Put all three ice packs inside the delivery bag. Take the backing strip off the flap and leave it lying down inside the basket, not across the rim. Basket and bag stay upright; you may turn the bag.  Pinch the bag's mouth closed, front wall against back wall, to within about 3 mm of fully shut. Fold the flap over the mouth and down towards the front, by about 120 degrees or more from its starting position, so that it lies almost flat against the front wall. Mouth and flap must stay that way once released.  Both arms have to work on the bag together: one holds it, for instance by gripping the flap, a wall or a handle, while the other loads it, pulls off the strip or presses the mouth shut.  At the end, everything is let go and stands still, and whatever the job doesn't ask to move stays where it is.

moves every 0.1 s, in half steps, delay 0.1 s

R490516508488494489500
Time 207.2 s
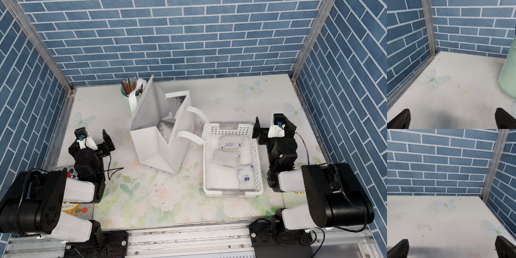C556 R570673376507504600599487494093 L402683364464514592593501536093

R479534515475486481500
R471540523465480470500
R465534528464476466500
R461528526464472464500
R457530520462470464500
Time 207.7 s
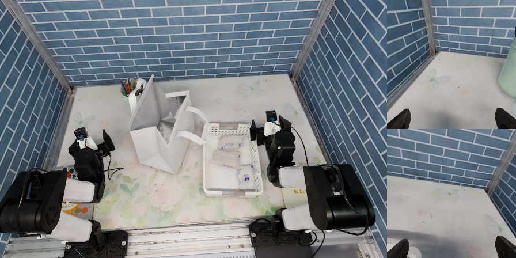C556 R567679379501519598597475504093 L402683364464514592593501536093

R455532512460466464500
R454530504460464466500
R456526494460464466500
R455524488459462468500
R457518478459460470500
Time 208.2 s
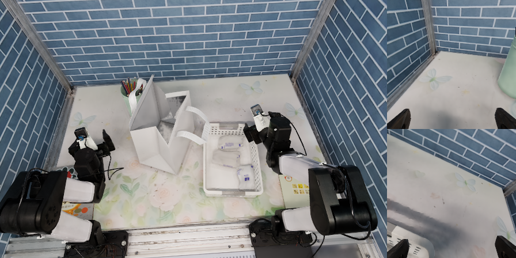C556 R560684382490542590587459529093 L402683364464514592593501536093

R459516472459458470500
R460514460459456472500
R458512452459456474500
R459512442459454478500
R459510436459454480500
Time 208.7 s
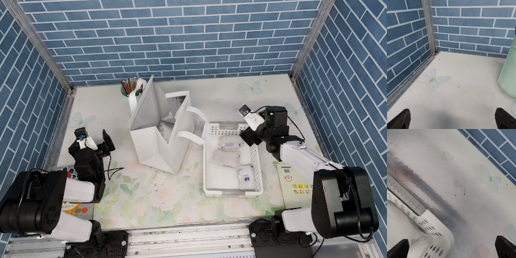C556 R554687378480565574569456558093 L402683364464514592593501536093

R461506430459452482500
R462504424459452484500
R464502418459450486500
R464504410457450488500
R462504406454450492500
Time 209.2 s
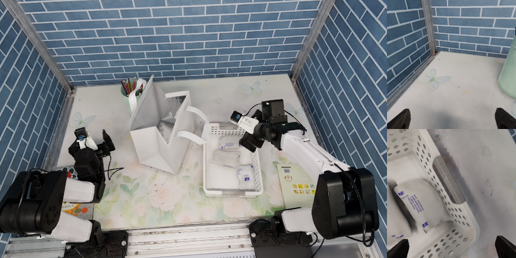C556 R548687369472581552546464581093 L402683364464514592593501536093

R462504406454450494500
R472506425462464496500
R473508431466466498500
R475508435468470500500
R473506441470470503500
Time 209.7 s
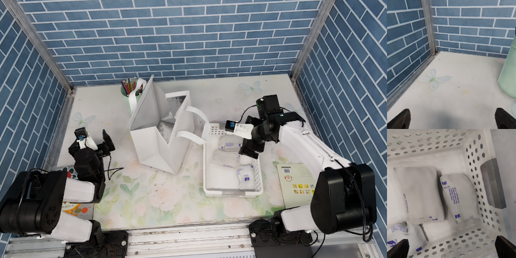C556 R543688357467590527523480595093 L402683364464514592593501536093

R478500455478478503500
R478502463482482503500
R479504469484486503500
R477506473482486503500
R479506475482488503500
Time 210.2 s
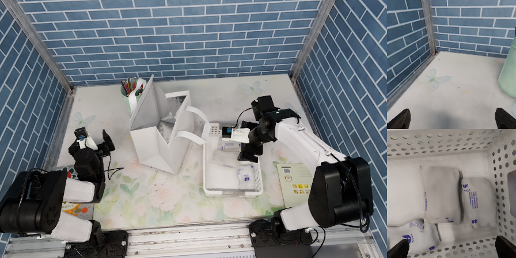C556 R540690352466593515512488599093 L402683364464514592593501536093

R479504475484488503500
R481504475484488503500
R483502475486490503500
R487498479488492503500
R489494481490494504500
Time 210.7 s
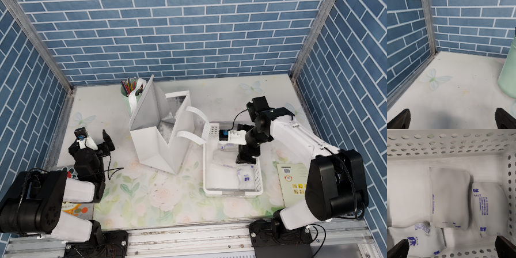C556 R538692350466594509507493600093 L402683364464514592593501536093

R491492484490496504500
R491492484492496504500
R491492486492496504500
R491494486492498504500
R494498490494498504500
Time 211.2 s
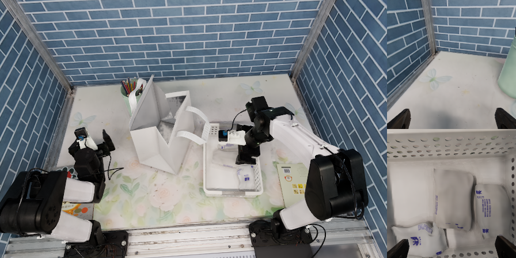C556 R537691349465594506506495600093 L402683364464514592593501536093

R498500494
hold
hold
hold
hold
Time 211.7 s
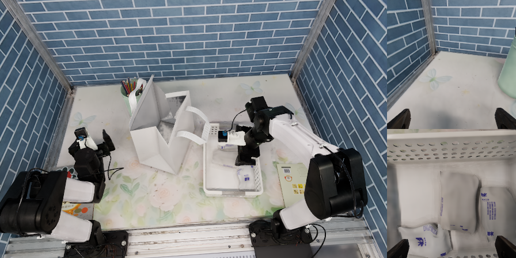C556 R537691348464593504505498600093 L402683364464514592593501536093

hold
R485518521502506510500
R468538539503510522500
R460548550505512528500
R450560540503512522500
R445560529501512514500
R433554513500506508500
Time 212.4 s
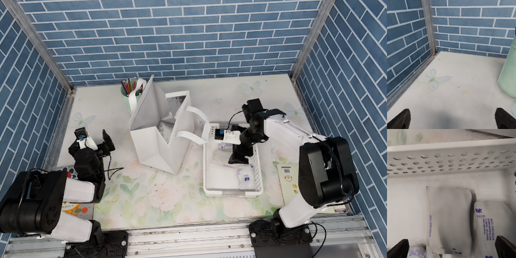C556 R531699353455589505508499600093 L402683364464514592593501536093

R426548497498500506500
R450530496
R476518499
R492518508502506504500
R493526512504508504500
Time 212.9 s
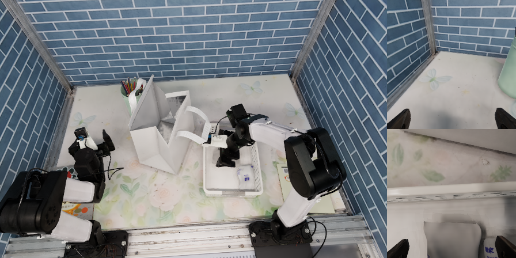C556 R521705353453588502505500600093 L402683364464514592593501536093

R494536508504506502500
R494542502
R496542498498504500500
R498542492
R498532492
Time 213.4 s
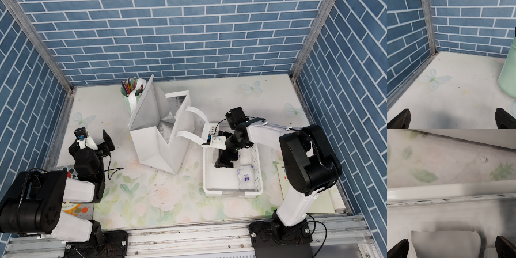C556 R520710354452588504507499600093 L402683364464514592593501536093

R498522490
R513516487496502494487
R529520479497500486487
R545518476495500480492
R555518479495500474500
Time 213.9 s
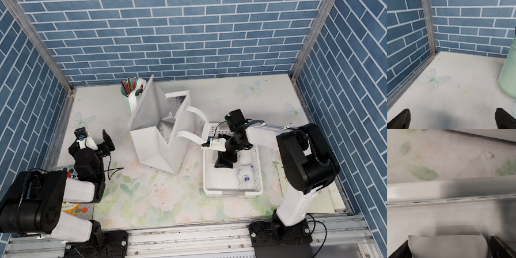C556 R520712353453588503507500600081 L402683364464514592593501536093

R549512482497500476500
R549508488499502478500
R544502492501502480500
R542500492501502480500
R544500492501502478500
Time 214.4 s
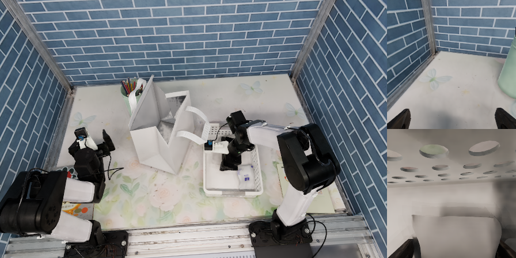C556 R526714351462592500505502600081 L402683364464514592593501536093

R538500494499502482500
R538498496501504482500
R540496498501506484500
R540494500501506484500
R536494500501506486500
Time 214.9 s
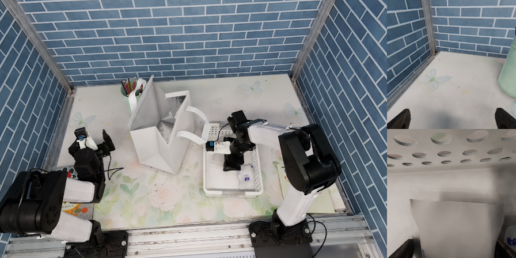C556 R529715351467594500505502600081 L402683364464514592593501536093

R530494499503506488500
R522494501502504490500
R520494501502504490500
R518494501502504492500
R516494501504504492460
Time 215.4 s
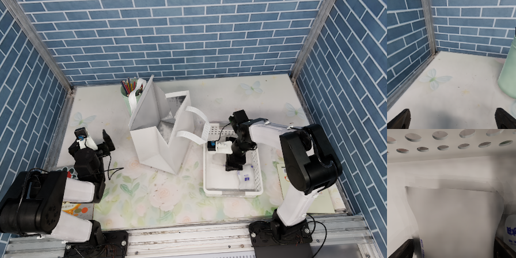C556 R531715351470595500507502600081 L402683364464514592593501536093

R514494501504502494460
R508496498502502496460
R504500498500502500460
R500502498500500500460
R500502498500500502460
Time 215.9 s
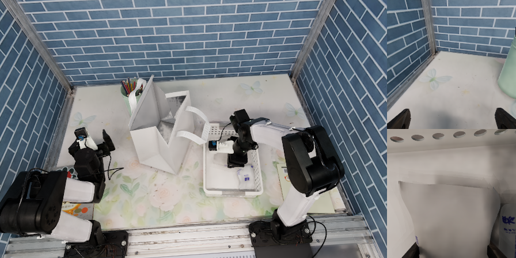C556 R533714351474596502508500600060 L402683364464514592593501536093

hold
hold
R496498502
R496498502
R496498502
R496500502
